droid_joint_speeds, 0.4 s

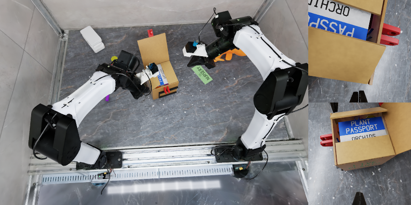R joints 12 113 99 -71 -43 -83, 366 -112 176, -7 68 -73, 99 11 0, 0. L joints -27 93 64 -42 25 28, 283 81 118, 7 -51 -86, -86 -47 21, 0. Camera -21 53 804, 34 0 -94, -5 -100 -2

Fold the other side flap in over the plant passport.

[0.00, 0.00, 0.00, 0.00, 0.01, 0.00, 1.00, 0.00, 0.00, 0.00, 0.01, 0.01, 0.01, 1.00]
